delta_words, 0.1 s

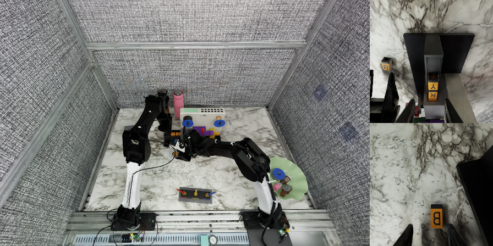R -46 856 456, -67 73 14, 24 3 97, 41. L -94 768 569, 26 96 1, 0 -1 100, 36. Camera 887, 0 78 63, 100 1 0

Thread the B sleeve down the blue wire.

R left 14 down 1 away 11 tipaway 2 tipleft 2 open 1 L right 0 tipaway 0 close 1
